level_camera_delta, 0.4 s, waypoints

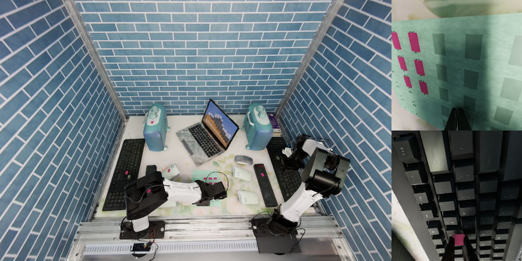R 512 841 415, -3 100 -3, 99 2 -11, 11. L 38 869 297, 3 90 43, 1 43 -90, 0. Camera 884, 0 77 64, 100 0 0

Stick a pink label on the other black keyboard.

R512490504505505495489 L499507496496500500500
